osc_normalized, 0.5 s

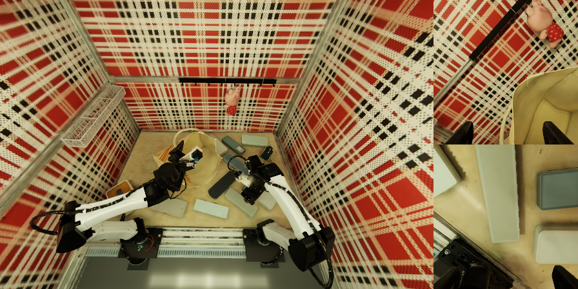R 160 -241 171, 3 5 -100, 73 -68 -1, 79. L 293 64 373, 98 -17 3, -10 -68 -72, 60. Camera -121 -65 895, 64 0 -77, 1 -100 1

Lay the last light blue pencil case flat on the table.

[0.000, 0.000, 0.000, 0.000, 0.000, 0.000, -0.80, 0.003, -0.002, 0.006, -0.002, -0.003, 0.005, -0.36]
